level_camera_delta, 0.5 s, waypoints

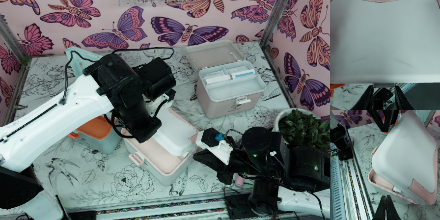R 87 575 235, -81 51 29, 34 1 94, 0. L -58 545 293, 9 99 10, 71 1 -71, 31. Camera 782, 0 83 56, 100 0 0

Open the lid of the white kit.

R500500500 L512485511506501493496
